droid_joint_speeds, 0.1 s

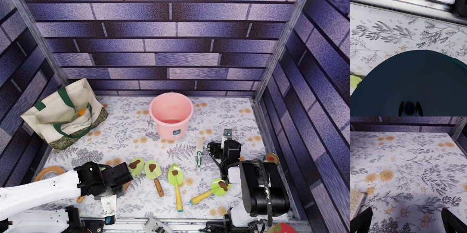R joints 1 87 20 39 4 1, 368 -314 60, 88 -8 -47, -7 -100 3, 94. L joints -62 66 47 -66 -13 109, 121 160 95, 24 3 -97, -16 99 -1, 17. Camera -142 -85 881, 64 1 -77, 1 -100 0

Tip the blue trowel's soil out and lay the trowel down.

[0.00, 0.00, 0.00, 0.00, 0.00, 0.00, 0.00, 0.09, 0.53, 0.57, -0.04, 0.04, 0.09, 1.00]
